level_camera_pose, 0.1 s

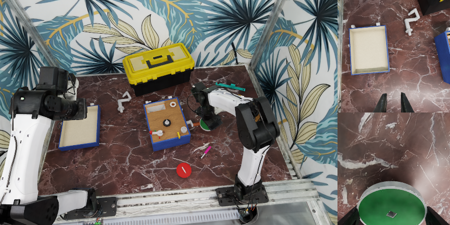R 182 837 492, 18 98 11, 53 -1 -85, 84. L -323 581 388, -4 88 48, 100 0 8, 21. Camera 882, -1 84 55, 100 1 0
R545709373518598511553499415084 L419645347496588548600500508021

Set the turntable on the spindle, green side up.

R547695383543583535548512413043 L419645347496588548600500508020
